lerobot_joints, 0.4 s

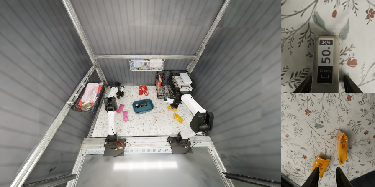R joints 3 91 78 -70 0 -55, 304 -281 141, 10 1 -99, 85 -52 8, 26. L joints 3 147 132 -57 4 26, 568 325 16, 30 -7 -95, -38 -92 -5, 51. Camera -114 66 882, 63 -1 -78, -2 -100 0
{"right_j1.pos": 3.3, "right_j2.pos": 91.0, "right_j3.pos": 77.9, "right_j4.pos": -70.4, "right_j5.pos": 0.1, "right_j6.pos": -54.5, "right_grip.pos": 29, "left_j1.pos": 3.1, "left_j2.pos": 146.8, "left_j3.pos": 131.8, "left_j4.pos": -56.9, "left_j5.pos": 4.4, "left_j6.pos": 26.2, "left_grip.pos": 58}

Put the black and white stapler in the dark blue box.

{"right_j1.pos": 3.3, "right_j2.pos": 91.0, "right_j3.pos": 77.9, "right_j4.pos": -70.4, "right_j5.pos": 0.1, "right_j6.pos": -54.5, "right_grip.pos": 29, "left_j1.pos": 3.3, "left_j2.pos": 147.1, "left_j3.pos": 132.4, "left_j4.pos": -58.3, "left_j5.pos": 3.8, "left_j6.pos": 26.2, "left_grip.pos": 21}
